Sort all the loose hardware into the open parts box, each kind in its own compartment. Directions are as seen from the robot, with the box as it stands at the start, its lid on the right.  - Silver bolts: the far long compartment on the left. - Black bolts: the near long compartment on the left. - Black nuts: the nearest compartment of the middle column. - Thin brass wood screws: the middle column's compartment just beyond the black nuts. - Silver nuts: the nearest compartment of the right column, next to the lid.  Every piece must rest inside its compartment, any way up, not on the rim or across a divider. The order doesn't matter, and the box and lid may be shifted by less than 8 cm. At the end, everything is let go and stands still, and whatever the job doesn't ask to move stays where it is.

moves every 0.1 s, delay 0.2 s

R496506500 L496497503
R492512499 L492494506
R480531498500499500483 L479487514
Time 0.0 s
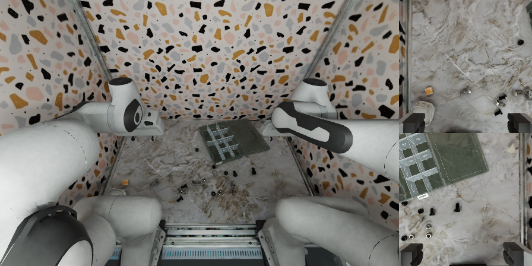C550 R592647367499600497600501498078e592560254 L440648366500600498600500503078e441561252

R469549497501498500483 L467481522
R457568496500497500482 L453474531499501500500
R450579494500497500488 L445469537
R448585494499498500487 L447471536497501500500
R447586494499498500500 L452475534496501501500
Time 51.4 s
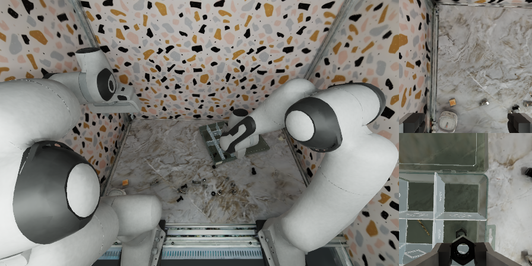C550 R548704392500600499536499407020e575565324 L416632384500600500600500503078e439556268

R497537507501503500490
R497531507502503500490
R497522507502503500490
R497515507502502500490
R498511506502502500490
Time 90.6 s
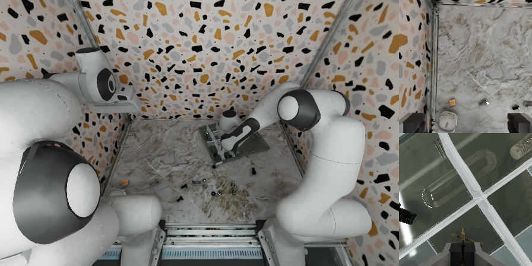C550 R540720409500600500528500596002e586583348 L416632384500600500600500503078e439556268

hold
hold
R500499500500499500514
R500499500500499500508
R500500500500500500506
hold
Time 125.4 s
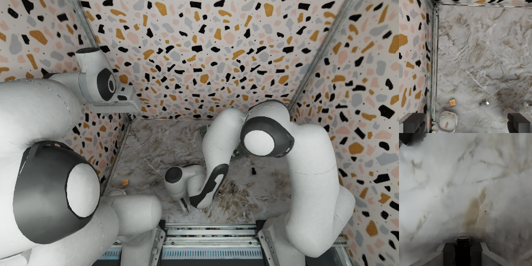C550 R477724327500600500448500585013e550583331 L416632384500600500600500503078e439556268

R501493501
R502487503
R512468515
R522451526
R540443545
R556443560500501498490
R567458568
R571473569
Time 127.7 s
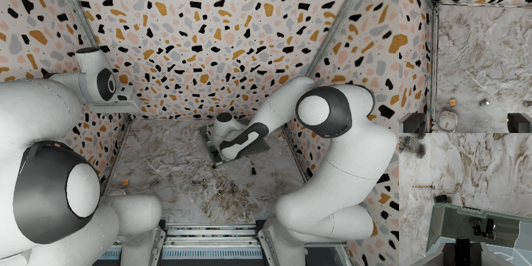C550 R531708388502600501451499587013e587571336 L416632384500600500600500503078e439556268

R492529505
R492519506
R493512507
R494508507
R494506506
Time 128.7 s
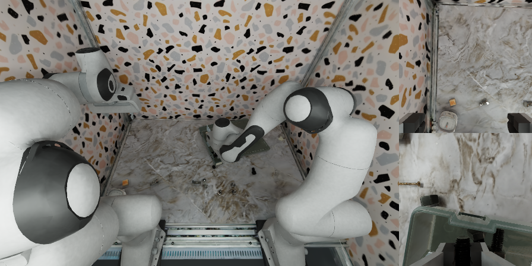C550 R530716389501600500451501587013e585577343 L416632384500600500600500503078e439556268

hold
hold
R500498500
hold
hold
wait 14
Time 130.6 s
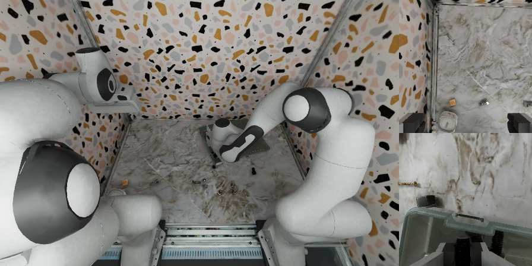C550 R530716390500600500451500587013e586578344 L416632384500600500600500503078e439556268

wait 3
R501500499500500500515
R501500499500500500515
R501500499500500500514
R500500500
R500500500
hold
hold
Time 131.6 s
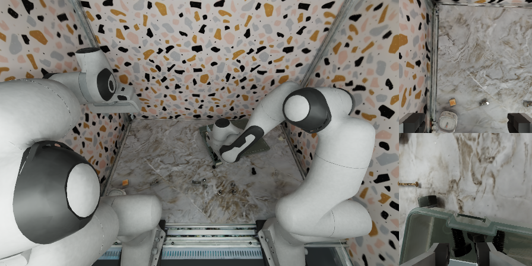C550 R530716389500600500451500587026e586577343 L416632384500600500600500503078e439556268

hold
R500494499
R501488499
R500475499
R500464499499502500500
R490465497499511499500
R479471496499518499500
R457482492498533499500
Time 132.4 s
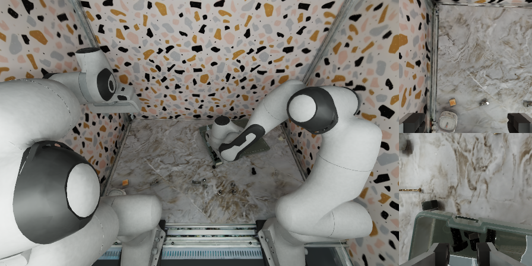C550 R527709390499600501454499589026e585574340 L416632384500600500600500503078e439556268

R437492490497545499500
R421498490497554499494
R412502493497559499494
R417506497497556500500
R426510500497551500500
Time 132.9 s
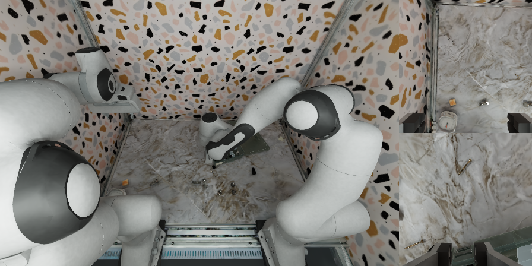C550 R503702384499600503514497599018e574573335 L416632384500600500600500503078e439556268

R446515505496539500500
R463519507496529499500
R479518509496518499500
R489515509496510499500
R494512508496505499500
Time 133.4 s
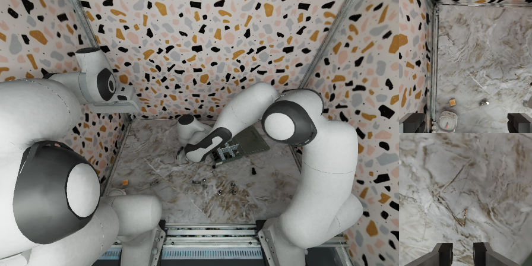C550 R486703383500600503552498585019e564577335 L416632384500600500600500503078e439556268

R496509507497503499500
R496507505497502499500
R495507504497502499500
R495506503
R496505502
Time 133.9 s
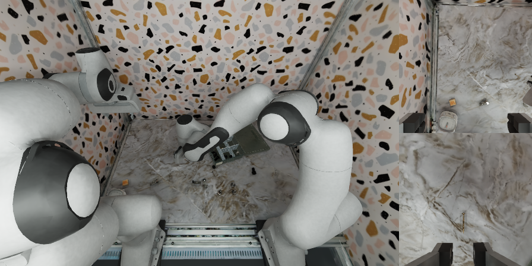C550 R485704384500600501556499583019e562579337 L416632384500600500600500503078e439556268

R498504502
hold
hold
R501498500
R501498499
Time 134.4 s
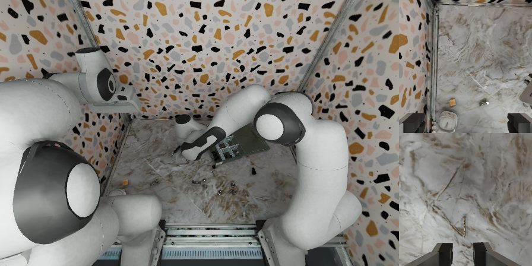C550 R484706385501600500557500582019e561581338 L416632384500600500600500503078e439556268

R501498499
R501498499
R501498499
R501498499
R501498499
R501498499
R501498499
R501498499
R501498499
R501498499
R501499499
R501499498
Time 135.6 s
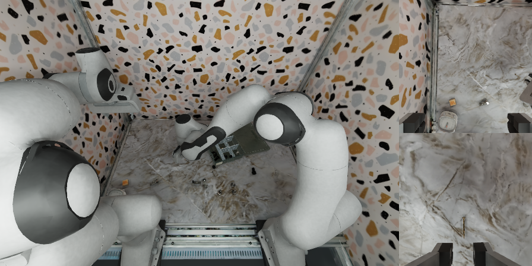C550 R484706385500600500556500583019e561581338 L416632384500600500600500503078e439556268

R501500498
R501500498
R500506500
R497512503
R497526503
R496539504
R496547505
R493549507
R492542509502500502500
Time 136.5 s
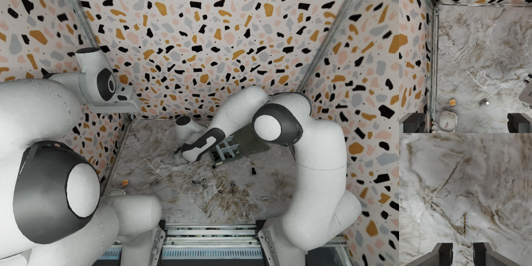C550 R486713384502600498556501583019e559584340 L416632384500600500600500503078e439556268

R492534509502500503500
R492525509503501503500
R493518508503501502500
R493514508503501502500
R493513507503500502500
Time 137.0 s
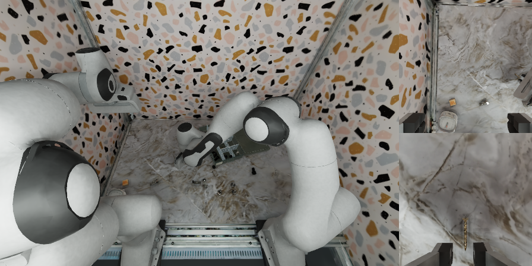C550 R486721383502600497556502583019e557588343 L416632384500600500600500503078e439556268

R494513506503500502500
R495514506503500502500
R495513506503501502500
R494512506503501502500
R494511506503501502500
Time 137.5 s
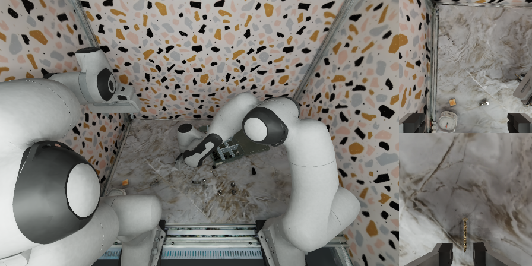C550 R486722383502600497555502583019e556589343 L416632384500600500600500503078e439556268

R494511506503501502500
R494510506503501502500
R495510505
R495507504
R496504503
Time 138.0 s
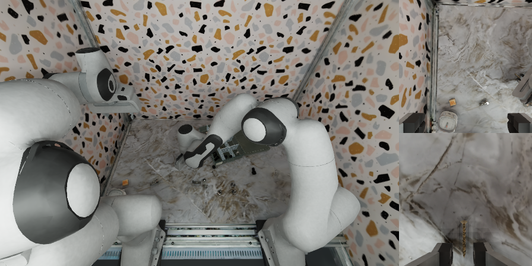C550 R486724384501600499556501583019e556590344 L416632384500600500600500503078e439556268

R497501503
R499499502
hold
hold
R501499499
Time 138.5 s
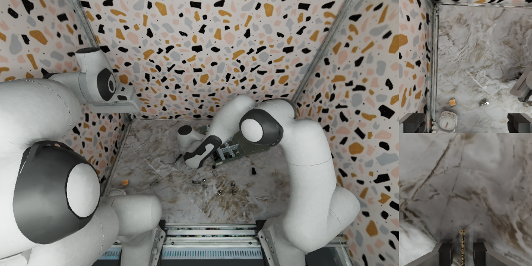C550 R485725385500600500556501583019e555592344 L416632384500600500600500503078e439556268

R501499499
R501499499
R501499499
R501499499
R501499499
R501499499
R501499499
R501499499
R501499499
R501499499
R501499499
R502499499
R502499499500499499481
R502499499500499499481
R502499499
R502499499
R502499499
hold
R503492500
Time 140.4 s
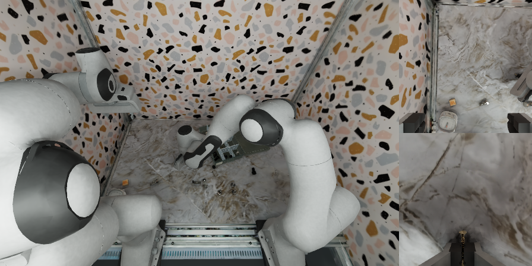C550 R485725385500600500556500583002e555591344 L416632384500600500600500503078e439556268

R504485501
R518467508500497501498
R532450513500495501498
R556443522499492501498
R574443528499490501498
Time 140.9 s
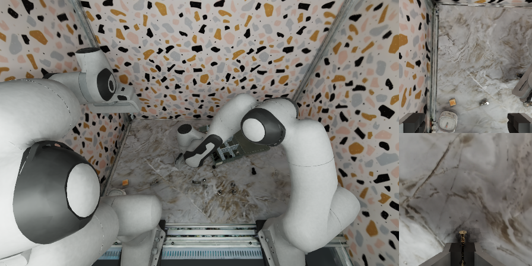C550 R487720387501600501553499585002e559588343 L416632384500600500600500503078e439556268

R587457530498489502498
R591472529498488502498
R588486527498487502498
R583494526498487503498
R567497521498489504498
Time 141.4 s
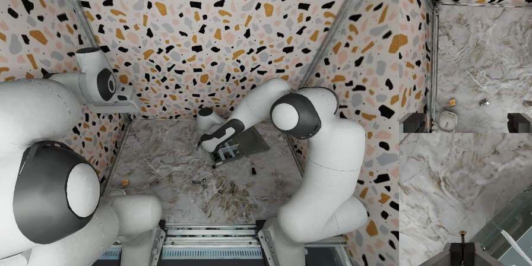C550 R522705402504600501537498593002e578576340 L416632384500600500600500503078e439556268

R553498519499491505498
R531498512499494505498
R514497506500496505498
R501503501500498505498
R495509499500499505498
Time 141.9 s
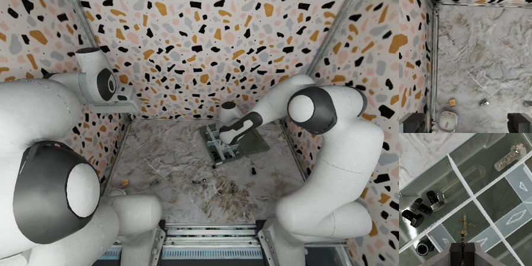C550 R542705408504600499527500596002e587574340 L416632384500600500600500503078e439556268

R494520499500500505498
R494530500501501505498
R494537502501501504498
R495541504501501504498
R494535505501502503498
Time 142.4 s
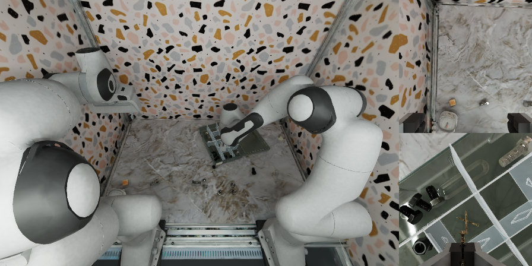C550 R542710407503600499526500597002e587576342 L416632384500600500600500503078e439556268

R493528508501502503498
R492519509502502503498
R492513508502502503498
R493509508502502503498
R493508508502503503498
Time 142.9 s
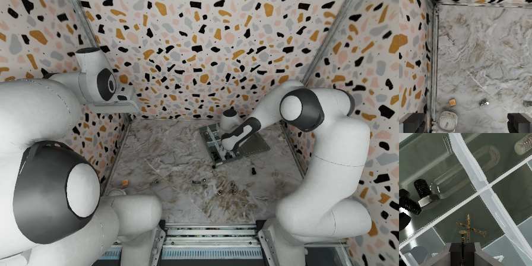C550 R542718406502600498525501597002e586580346 L416632384500600500600500503078e439556268

R493507509502503503498
R493507510502502503498
R494507509
R495506508
R495505507
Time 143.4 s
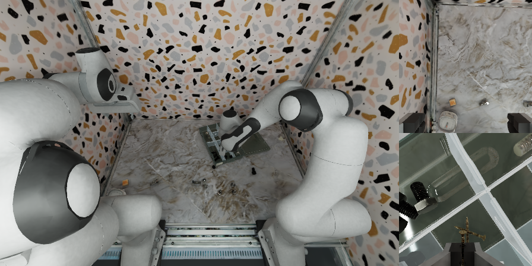C550 R542718407501600499526501597002e586581347 L416632384500600500600500503078e439556268

R495504507
R495504507
R496503505
R498503503
R499502502
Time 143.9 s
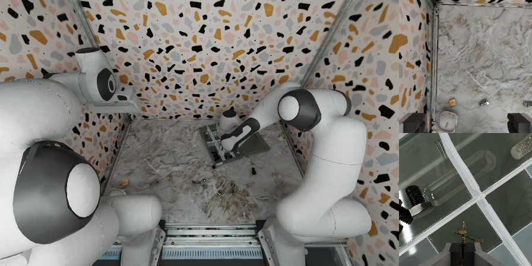C550 R541719408500600500526500596002e586582348 L416632384500600500600500503078e439556268

hold
hold
hold
hold
hold
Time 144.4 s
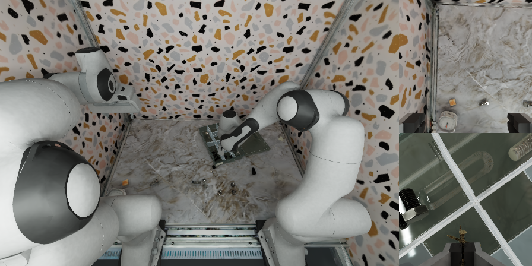C550 R540720409500600500527500596002e586583349 L416632384500600500600500503078e439556268

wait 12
R500499499500500499514
R500499499500500499508
R501499499500500499507
hold
R502499500
R501499500
R501499499
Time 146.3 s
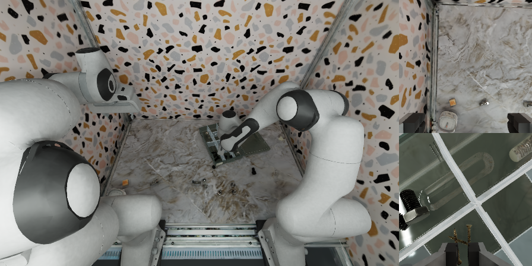C550 R540720409500600500527500596009e586582348 L416632384500600500600500503078e439556268

hold
R501493498
R501487498
R501471497
R500458496
R498456489498499501500
R497459483498498502500
R491473465497493502520
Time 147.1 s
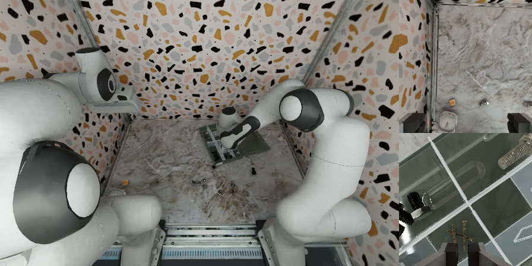C550 R539709410502600502527498596009e586577343 L416632384500600500600500503078e439556268

R484486449497489502520
R475495431497484502534
R469498420497482502523
R466498415499480502520
R465497414500478502507
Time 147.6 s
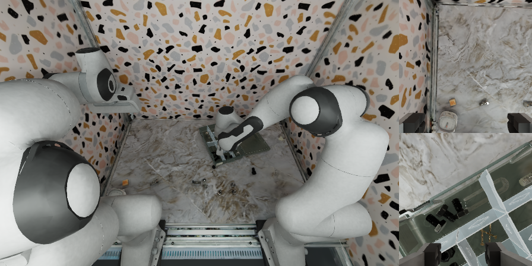C550 R532705393502600500514500599056e584570335 L416632384500600500600500503078e439556268

R466496415501478502505
R467496417501478502500
R470496426501481501500
R473497434501483501500
R481500452501488502500
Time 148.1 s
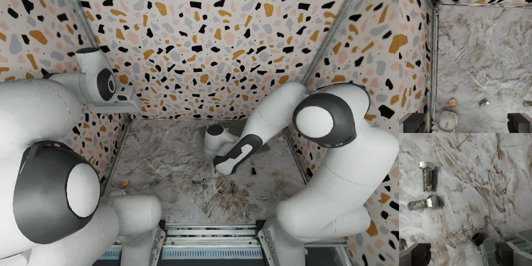C550 R517705361502600499487501599062e578565326 L416632384500600500600500503078e439556268

R487503467501491502500
R493503483500495503500
R497502493500498503500
R498501499
hold
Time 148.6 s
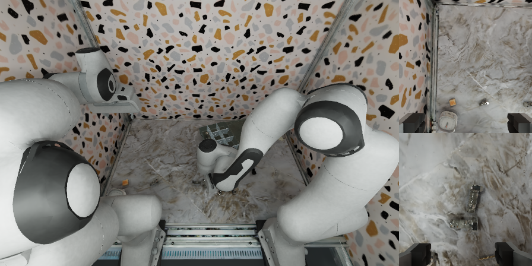C550 R512705348502600500475500597062e574564321 L416632384500600500600500503078e439556268

R498501499
R498501499
hold
hold
hold
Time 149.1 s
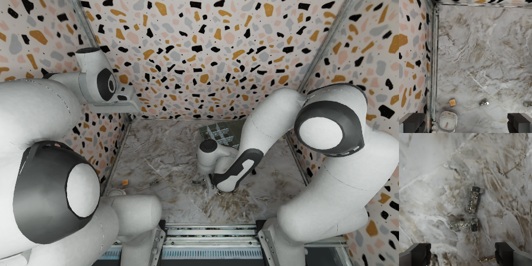C550 R511705348500600500475500597062e574564321 L416632384500600500600500503078e439556268

hold
hold
hold
R498507502
R495513504
R494526504
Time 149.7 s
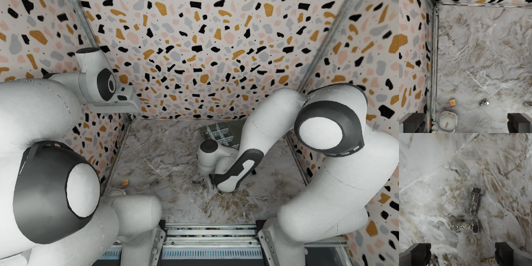C550 R511705348500600501475499597062e574565322 L416632384500600500600500503078e439556268

R491538503498499500500
R490544502
R489546502
R490540502
R490533503
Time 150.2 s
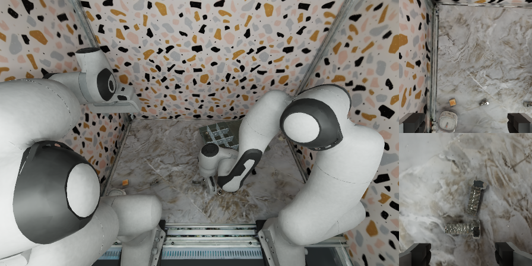C550 R513717348500600500474500597062e569570330 L416632384500600500600500503078e439556268

R491523503
R492516503
R493508502
R495504501
R495501502
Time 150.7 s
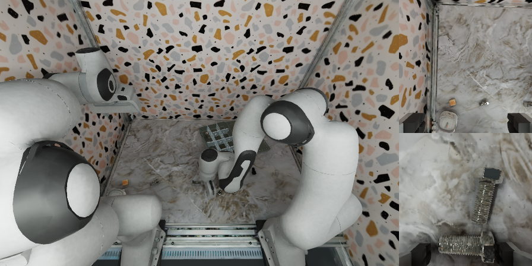C550 R513724348500600498474502597062e565576335 L416632384500600500600500503078e439556268

R494501503
R494501503
R494501503
R494501503
R494501503
R495501503
R495501502
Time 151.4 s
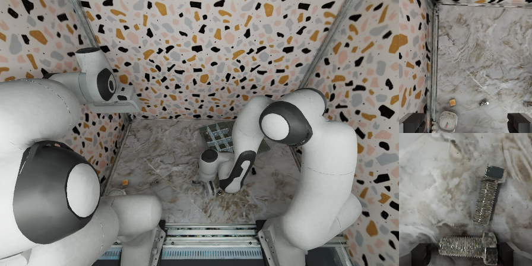C550 R513724348500600499474501597062e564576335 L416632384500600500600500503078e439556268

R497501501
hold
hold
R501501501
hold
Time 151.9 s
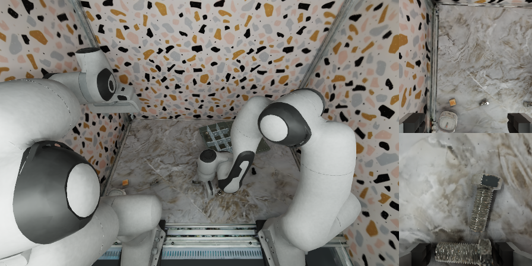C550 R511724348500600499474500597062e563577335 L416632384500600500600500503078e439556268

hold
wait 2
R501500500500500499477
R501500500500500499477
R501500500500500499491
R501500500500500499491
